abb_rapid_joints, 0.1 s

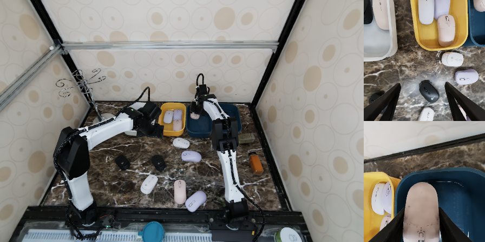R joints 11 145 131 -44 -6 20, 597 -161 71, 48 22 -85, -5 -96 -28, 58. L joints -36 108 88 -49 -6 -28, 369 66 133, 36 -13 -92, -13 -99 9, 85. Camera -167 -97 858, 66 2 -75, 2 -100 0
T_ROB_R: MoveAbsJ [11.4,145.0,130.8,-44.3,-6.4,20.3], vmax, fine, tool0;
T_ROB_R: g_MoveTo 57.6;
T_ROB_L: MoveAbsJ [-36.0,107.8,88.0,-48.9,-6.0,-27.7], vmax, fine, tool0;
T_ROB_L: g_MoveTo 85.4;

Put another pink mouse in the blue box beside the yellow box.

T_ROB_R: MoveAbsJ [11.2,146.9,126.3,-37.2,-7.2,18.7], vmax, fine, tool0;
T_ROB_R: g_MoveTo 44.0;
T_ROB_L: MoveAbsJ [-42.9,96.7,76.1,-54.5,-4.0,-24.9], vmax, fine, tool0;
T_ROB_L: g_MoveTo 85.1;
